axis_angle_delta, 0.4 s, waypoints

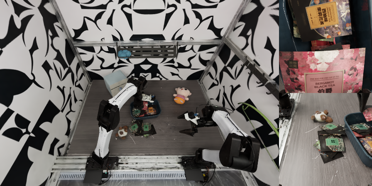R 183 -189 185, 7 91 -40, 100 -8 0, 86. L 370 58 134, 4 -17 -99, -100 6 -5, 76. Camera -124 71 883, 63 -1 -78, -1 -100 0

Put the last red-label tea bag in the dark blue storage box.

right position: 0.0 0.0 0.0; rotation: -0.18 0.96 -0.22 0.2; gripper: 8.8
left position: -0.2 0.5 -5.6; rotation: 0.55 0.74 -0.39 4.4; gripper: 7.6
